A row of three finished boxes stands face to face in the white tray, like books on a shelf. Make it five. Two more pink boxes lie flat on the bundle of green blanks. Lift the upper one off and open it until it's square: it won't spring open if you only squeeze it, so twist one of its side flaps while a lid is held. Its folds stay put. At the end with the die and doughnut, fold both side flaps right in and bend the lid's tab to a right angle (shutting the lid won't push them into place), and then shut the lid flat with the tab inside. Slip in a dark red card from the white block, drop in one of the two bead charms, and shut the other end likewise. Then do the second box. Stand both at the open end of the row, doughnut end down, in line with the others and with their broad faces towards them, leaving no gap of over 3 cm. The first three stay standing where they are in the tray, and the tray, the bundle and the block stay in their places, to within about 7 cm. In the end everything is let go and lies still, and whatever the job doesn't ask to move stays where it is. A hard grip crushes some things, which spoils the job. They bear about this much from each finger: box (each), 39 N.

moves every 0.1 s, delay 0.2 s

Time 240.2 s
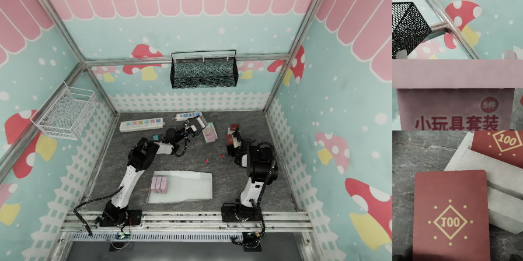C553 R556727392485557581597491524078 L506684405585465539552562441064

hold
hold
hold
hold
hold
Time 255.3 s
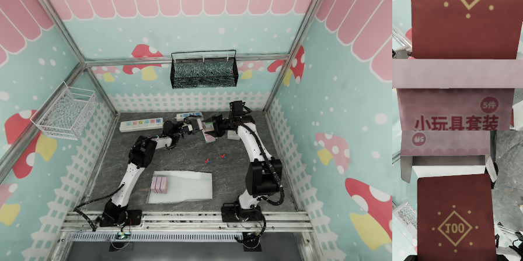C553 R507666380415546525521574436057 L507685404596474506524573436065

R501495503504500500500
R501495503504500500500
R500495503504500500500
R500495503504500499500
R500495502503500500500
R500495501
R499495501
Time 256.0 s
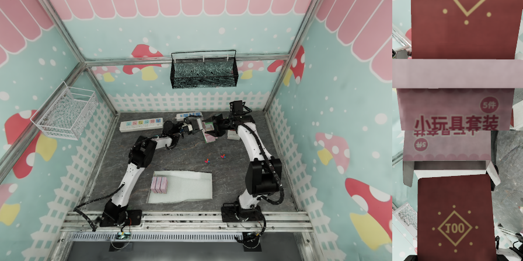C553 R507666381415547526521574437057 L507685404596474506524573436064

R499496500
R500496500
R500497499
R500497499
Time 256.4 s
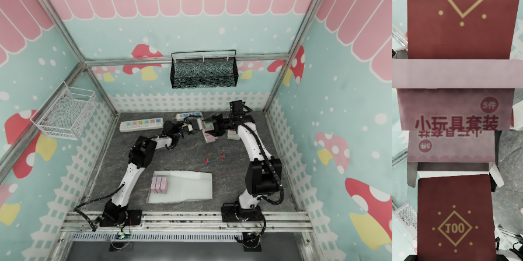C553 R507666381415546527521575438057 L507685404596474506524573436064

R500498499
R500498499
R500498499
R500498499
R500498499
R500498499
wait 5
R499502500
R499505501499500500500
R499508502498500499500
R499510503497500499500
R499512504496500499500
R499512504496500499500
R499512504496500499500
R499512504496500499500
R499512504497500499500
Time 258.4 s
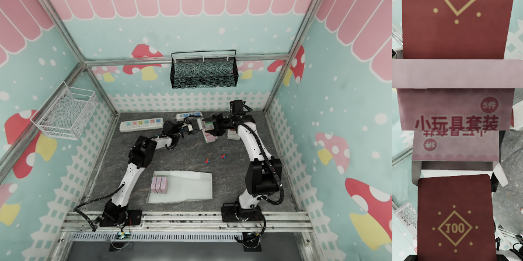C553 R507665382415546527521576438057 L507685404596474506524573436065

R499511503497500499500
R499507501
R500505500
R500505500
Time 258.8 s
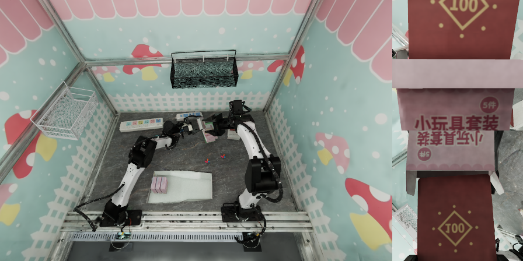C553 R507667382416547526522575437057 L507685404596474506524573436065

R500505500
R500504500
R501504500
R501504499
R500503499
R500503499
R501503499
R501503500
R501503499
R500503499
R501503499
R501503499
R501503499
R500503499
R500503499
R500503499
R501503499
R501502499
L499498500
L499498501
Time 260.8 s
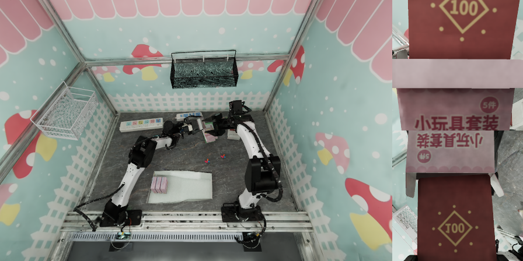C553 R507668383416547526522574437057 L507685404596474506524573436064

R499502504497500499500 L499498501
R498503509495501498500 L500498500
R497505513493501497500 L500498500
R496504514494501497500 L500498500
R496502511495501498500 L499497501
R497499506497501499500 L499497501
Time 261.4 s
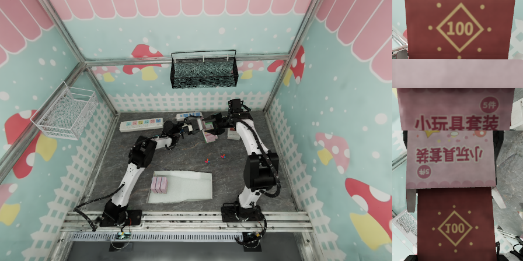C553 R507670386417549525523571434057 L507686404597475506523573436064

R497499505 L499498501
R497500506 L500498501
R496501508498500499500 L500498501
R496503510 L500498501
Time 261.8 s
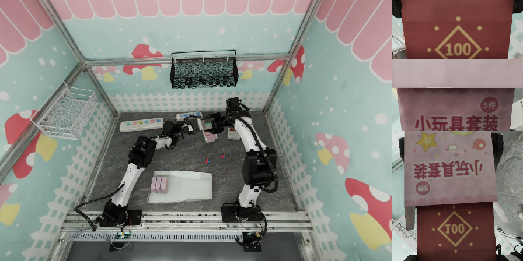C553 R506671387417551523523569431057 L507686404596474506523573436064

R497502508 L500498501
R498499504
R499498503
R500498503
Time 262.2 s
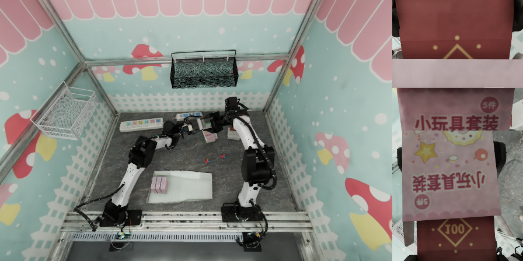C553 R505672389418552523524568431057 L507685404596474506524573436064

R500498503
R500498503
R500498502
R500497501
R499497501
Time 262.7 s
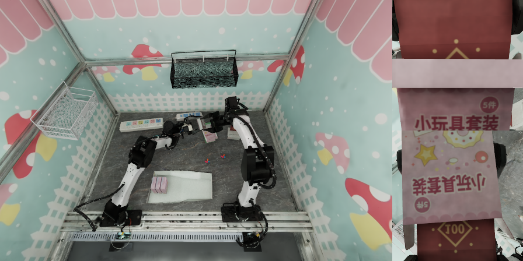C553 R505672390418552522524567430057 L507685404596474506524573436064

R499497501
R499498500
R499498500
R499498500
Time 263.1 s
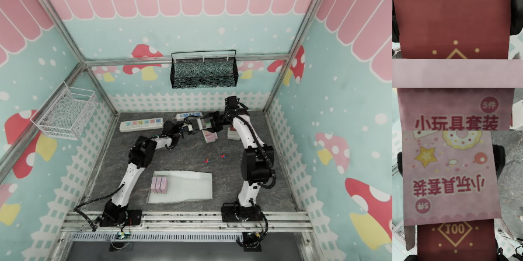C553 R505672390418553523524567430057 L507685404596474506524573436064

R499498500
R499498500
R499498500
R499498500
R499498500
R499498500
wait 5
R500499500500500500521
R500500499500500500521
R500499500501500500513 L500503499
L500507498
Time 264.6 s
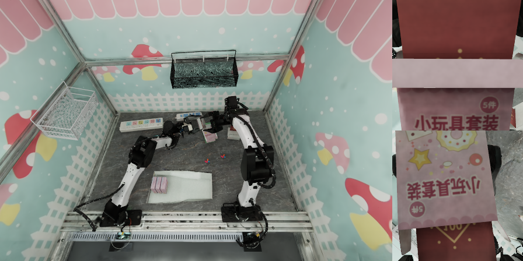C553 R505672390418553522524566429077 L507683404596472507526574438064

R504497501 L500507498
R508495500 L501507498
R510494500 L501507498
R509493499 L501507498
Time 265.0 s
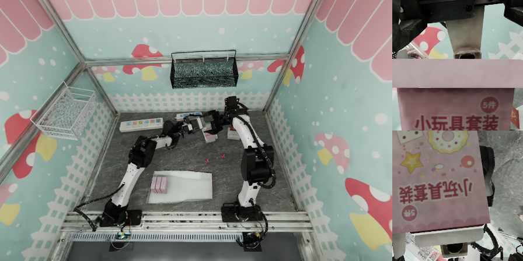C553 R505673390418553522524566429077 L507683404596472507526574438064

R510491500 L500507498
R509489501503499501500 L500506498
R509487501504499501500 L500505498
R509487501504498501500 L501503499
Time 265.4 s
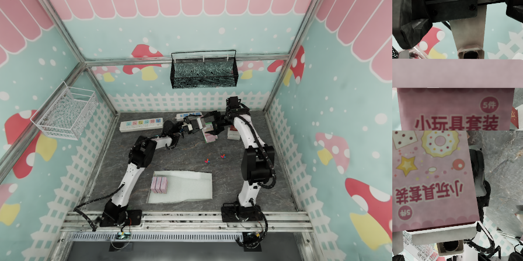C553 R507673389419554522524565427077 L507684404596473507525573437064

R507489500503498502500
R504490500503498502500
R501493500502498502500
R500493500503498502500
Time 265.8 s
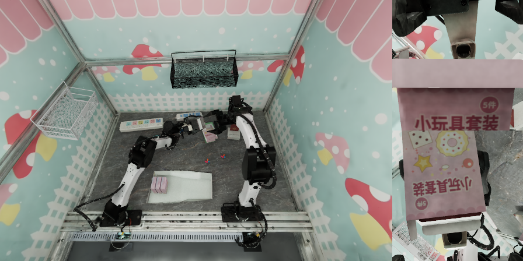C553 R510671389420555523524565428077 L507685404596473506524573437064

R500492501503498503500
R500492501503498503500
R500492501503498502500
R500494501
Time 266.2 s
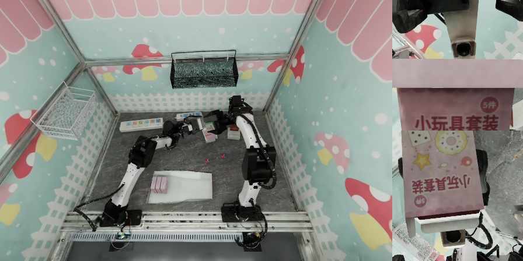C553 R510671389419555522524565428077 L507685404596474506524573436064

R499497500
hold
hold
hold
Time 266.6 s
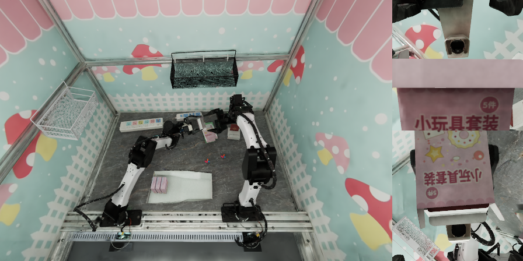C553 R510669389418553522525568431077 L507685404596474506524573436064

hold
hold
R510499496504498496467
R520497492509494492467
R521499491514491488481
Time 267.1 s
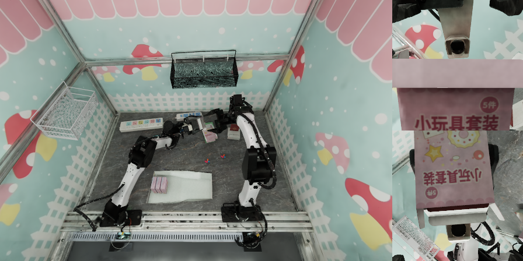C553 R510669389418553522525568431063 L507685404596474506524573436064

R517502490517489485500
R511509489518488482500
R510511489519487481500
R509510489521487480500
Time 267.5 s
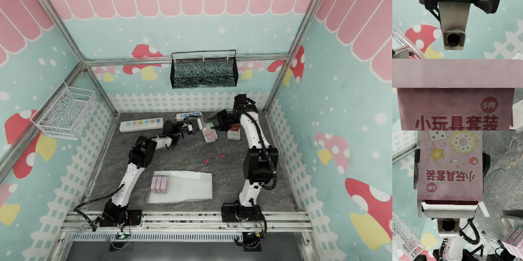C553 R515669387421557522535573441044 L507685404596474506524573436064

R509509488521487480500
R510509487522488480500
R508509488522487480500
R508509490522487480500
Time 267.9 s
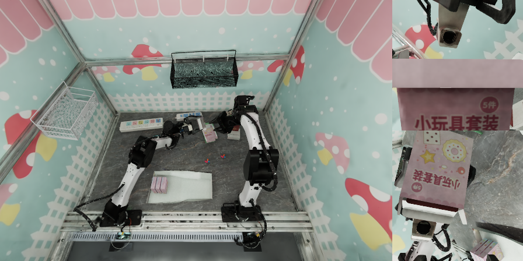C553 R518673385427564523553575459044 L507685404596474506524573436064

R508509493523487480500
R509509493524487480500 L500498501498494497500
R509508493524487480500 L499497501496488495500
R509507495525487480500 L498496502495483492500
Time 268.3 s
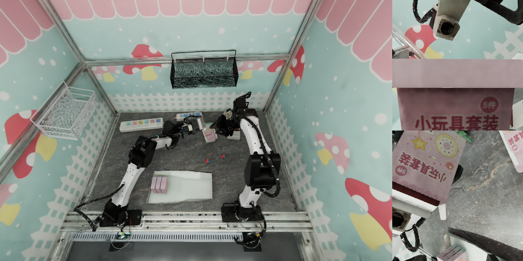C553 R520676382434571526568570480044 L507685404596474507524573436064

R509507497525488480500 L500489501496480490500
R510509497525488480500 L501480500498479489500
R510509498525488480500 L499477500498478488500
R511509499525489480500 L497478501500483490500
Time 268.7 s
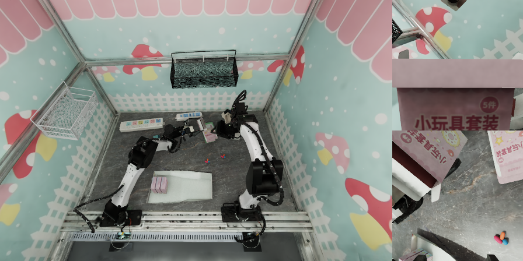C553 R522680379442575531580560503044 L507689405593472523536566434064

R511509500525489480500 L495480502502488492500
R512510500526490480500 L494484502503493495500
R512511501527490480500 L495486500503496496500
R514514501527490481500 L496487497503498497500
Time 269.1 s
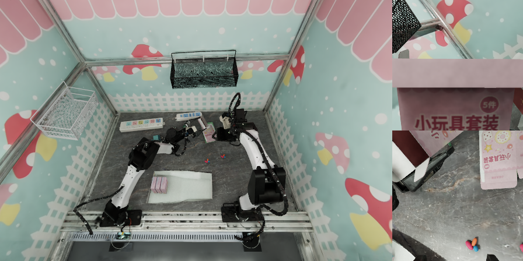C553 R524686376451577540587542526044 L507687406587467537549561438064

R514515503528491481500 L497487496503498497500
R517520503528494482500 L498488496503499498500
R519525504528496483500 L499490497503500498500
R517518506525498486500 L501495497
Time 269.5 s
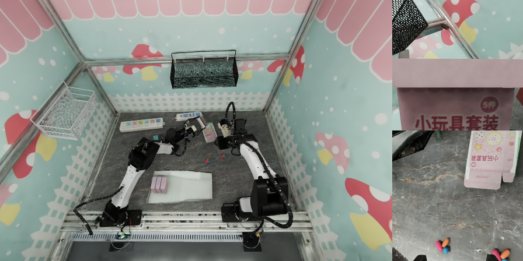C553 R527693373457576548588525541044 L506686406586466539551561440064

R517517507522502491500 L501500498
R518516507520506495500 L502502499
R520520504518509497500 L502503500
R516513505515508498500 L502503500
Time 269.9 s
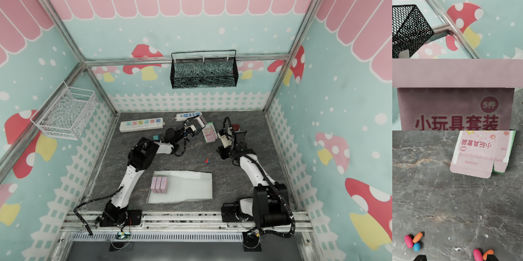C553 R531706369462572558588508548044 L506683405585463538553562442064

R514506506514508499500 L502503500
R513500506514508500500 L502503500
R513502502513508500500 L501503500
R512502501511508500500 L501503500
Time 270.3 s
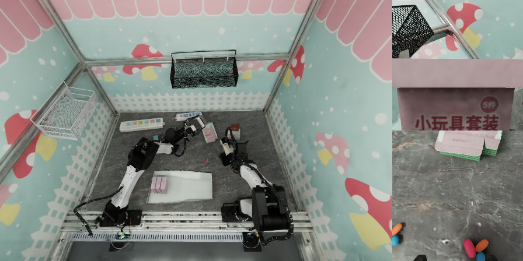C553 R534714366465569563589505545044 L506683405585463538553562442064

R511500502510508500500 L501503500
R510497504509507500500 L501503500
R510497504508507500500 L501503500
R509497503508507500500 L501503501
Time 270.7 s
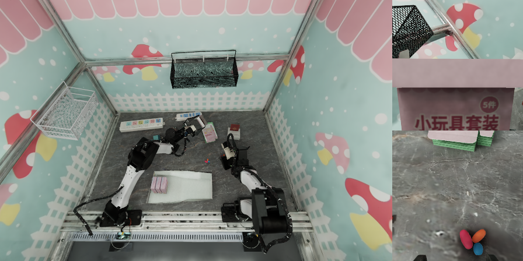C553 R536718364466566567590503542044 L506683405585463538553562442064

R509499502507507500500 L501503501
R509500501507507500500 L501503500
R509497503506507500500 L501502500
R508495505506506500500 L501503501
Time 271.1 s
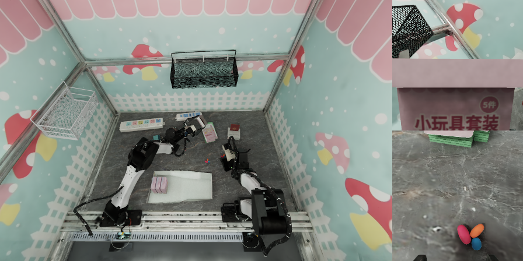C553 R537720363467565569591503541044 L506683405585463538553562442064

R507493506506506500500 L501502501
R506493505506506500500 L501502501
R506495504505505500500 L500503500
R506495503504505500500 L500503500
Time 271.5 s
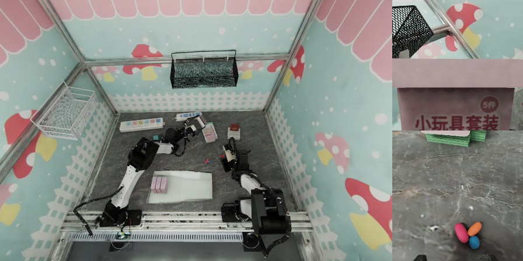C553 R538720363468563570592502540044 L506682405585463538553562442064

R505495504504504500500 L500504500
R504495503503503499500 L500503500
R502498502 L500503500
L500503500
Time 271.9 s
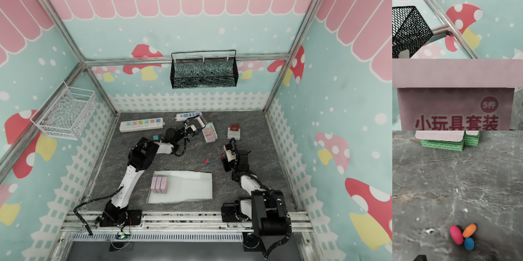C553 R539719364470561573593501537044 L506682405585463537552562441064

L500503500
L500503500
R499501499 L500503500
L500503500
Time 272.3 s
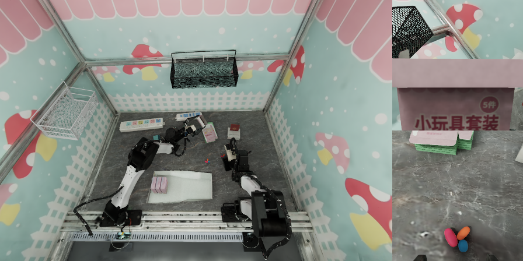C553 R540719365472560575594500535044 L506683405585463537552562441064

L500503500
L500503500
L500503500
L500503500
L500503500
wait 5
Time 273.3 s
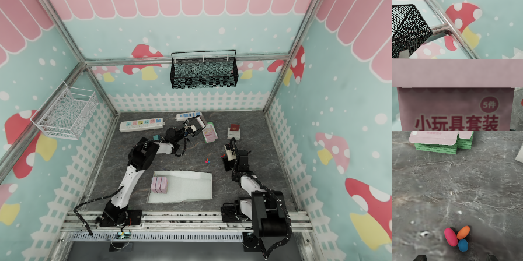C553 R540719364472561574594500535044 L506683405585464538552562441064

hold
hold
R496507509500497501500
R494512515500494501500
R493513520501493501500
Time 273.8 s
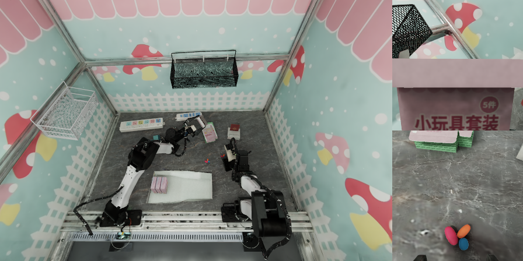C553 R539719364472561574594500535044 L506683405585464538552562441064

R494503524505493501500
R495488527510495501500
R497489524510496501500
R498494518508497500500
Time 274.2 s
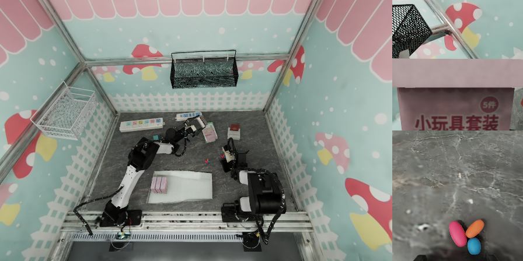C553 R538728366467566567591504541044 L506683405585464538552562441064

R499498514506498500500
R499497512506499500500
R499498511505500501500
R500501509504500501500
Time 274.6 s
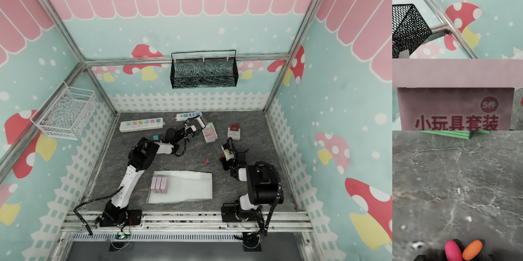C553 R537728369465563569590502544044 L506683405585464538552562441064

R499504507
R500504504
R500504502
R501504500
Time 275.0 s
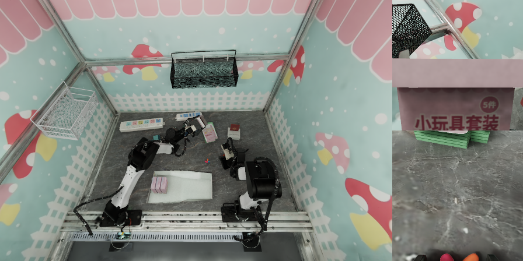C553 R537728371465561571590500544044 L506683405585464538552562441064

R501504499
R501504499
R501504499
R501504499
R501504498
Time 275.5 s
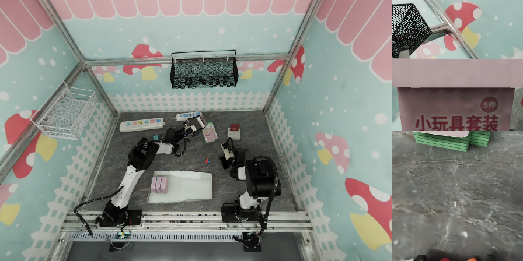C553 R536728372464560572590500544044 L506683405585464538552562441064

R501504498
R501504497
R501504497
R501504497
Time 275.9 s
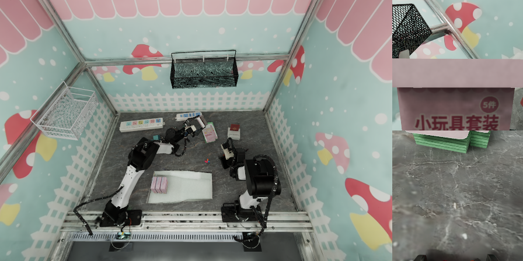C553 R536728372464559572590500544044 L506683405585464538552562441064

R501504497
R501504497
R501504497
R501504497
R501504498
R501504498
R501504498
R501503497498500499495
R501503497498500499495
R501503497498500499494
R501503497498500500494
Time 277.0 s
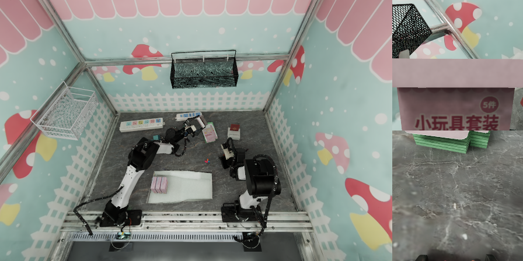C553 R536728372464559572590501544041 L506683405585464538552562441064

R501503497498500500494
R501503497498500500494
R501503497498500499494
R501503498498500499494
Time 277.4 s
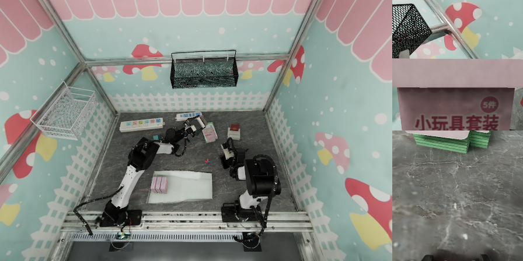C553 R536728372464559572590501544033 L506683405585464538552562441064

R501503498498500499494
R501503498498500499494
R501503498498500500495
R501503498498500500495
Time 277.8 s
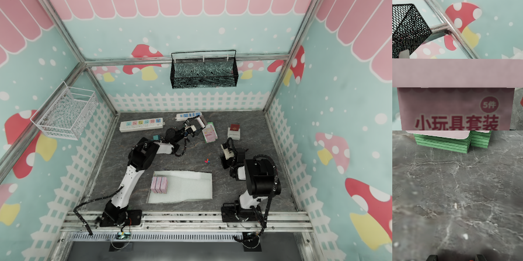C553 R536728372464559572590501544027 L506683405585464538552562441064

R501503498498500499507
R501503498
R501503498
R501503498
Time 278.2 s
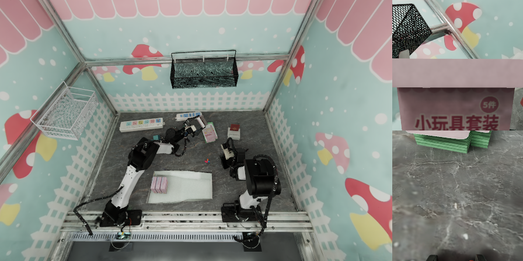C553 R536728372464559572590501544027 L506683405585464538552562441064

R501503498
R501503498
R501503498
R501503498
R502489495
R503475492
R501460495496502502500
R497445504497504505500
R490440516494507509500
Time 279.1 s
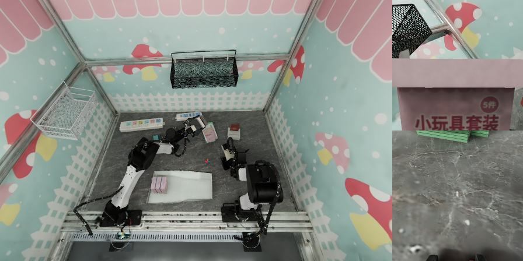C553 R537727368465564569590502543027 L506683405585464538552562441064

R485442520491510512500
R481447519487512514500
R481449517485513515500
R481447517485515516500
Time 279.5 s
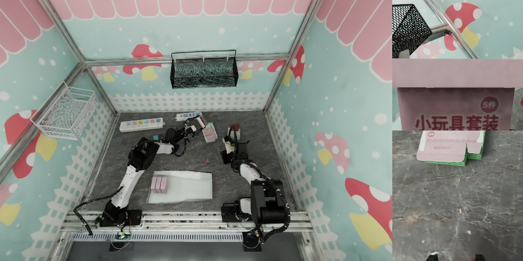C553 R535714371466569564593512536027 L506683405585464538552562441064

R480447517485515516500
R479446516485515517500
R479444516486515517500
R478441515486515517500
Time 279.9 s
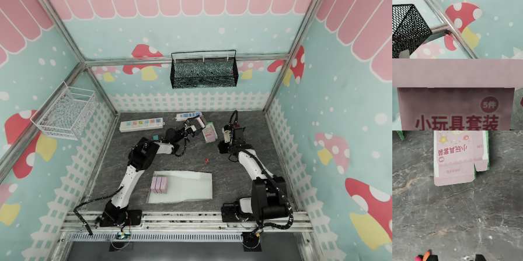C553 R530702375465577554594529519027 L506683405585464538552562441064

R476439513486514517500
R474437512486514518500
R473436510486513518500
R472436508486513519500
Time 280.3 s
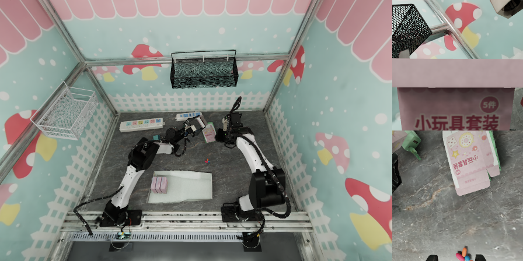C553 R526688379464582545591542497027 L506683405585464538552562441064

R471435506485513519500
R472442506485513519500
R472448505484513519500
R475467506484512519500
